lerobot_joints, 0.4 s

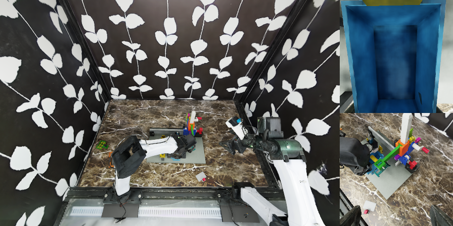R joints 2 53 72 -72 -31 -33, 202 -214 304, 51 53 -68, 71 -71 -2, 87. L joints -58 107 72 -48 -13 -57, 222 17 57, 25 1 -97, 0 -100 -1, 62. Camera -124 59 883, 63 0 -77, 1 -100 1
{"right_j1.pos": 2.3, "right_j2.pos": 53.0, "right_j3.pos": 72.1, "right_j4.pos": -72.4, "right_j5.pos": -30.5, "right_j6.pos": -33.3, "right_grip.pos": 94, "left_j1.pos": -58.0, "left_j2.pos": 106.9, "left_j3.pos": 72.1, "left_j4.pos": -47.9, "left_j5.pos": -12.9, "left_j6.pos": -56.8, "left_grip.pos": 67}

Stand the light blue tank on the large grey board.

{"right_j1.pos": 2.3, "right_j2.pos": 53.0, "right_j3.pos": 72.1, "right_j4.pos": -72.4, "right_j5.pos": -30.5, "right_j6.pos": -33.3, "right_grip.pos": 95, "left_j1.pos": -58.1, "left_j2.pos": 107.1, "left_j3.pos": 71.5, "left_j4.pos": -46.8, "left_j5.pos": -12.9, "left_j6.pos": -56.8, "left_grip.pos": 23}
